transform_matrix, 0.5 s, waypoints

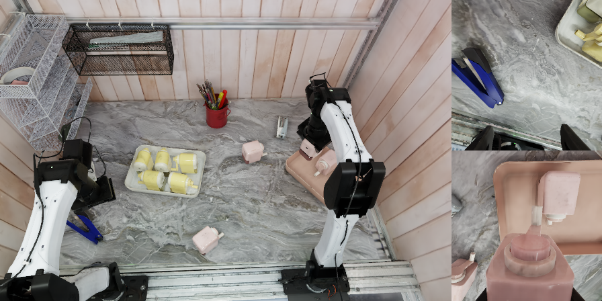R 391 -335 171, 9 -14 -99, -81 -58 1, 54. L 217 330 168, 17 6 -98, 34 -94 0, 66. Camera -125 -12 932, 55 -3 -83, -4 -100 1
right matrix: 0.576 -0.812 0.089 0.391 -0.800 -0.583 -0.140 -0.335 0.166 0.009 -0.986 0.171; gripper: 0.054
left matrix: 0.924 0.340 0.172 0.217 0.335 -0.940 0.058 0.330 0.181 0.004 -0.983 0.168; gripper: 0.066

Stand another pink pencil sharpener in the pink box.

right matrix: 0.609 -0.785 0.115 0.396 -0.774 -0.620 -0.131 -0.337 0.174 -0.009 -0.985 0.161; gripper: 0.014
left matrix: 0.924 0.340 0.172 0.217 0.335 -0.940 0.058 0.330 0.182 0.004 -0.983 0.168; gripper: 0.067
